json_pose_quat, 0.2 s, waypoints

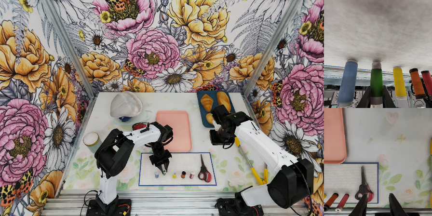R 260 -219 150, 17 0 -99, -1 -100 0, 33. L 155 48 56, -53 -22 -82, 38 -93 1, 18. Camera -131 53 886, 65 0 -76, 0 -100 -1
{"right": {"position": [0.260, -0.219, 0.150], "rotation": [0.000, -0.996, 0.003, -0.086], "gripper": 0.033}, "left": {"position": [0.155, 0.048, 0.056], "rotation": [0.061, 0.936, 0.182, -0.295], "gripper": 0.018}}

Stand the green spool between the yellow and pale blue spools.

{"right": {"position": [0.261, -0.219, 0.150], "rotation": [0.000, -0.996, 0.002, -0.086], "gripper": 0.034}, "left": {"position": [0.146, 0.045, 0.057], "rotation": [0.064, 0.925, 0.195, -0.319], "gripper": 0.014}}
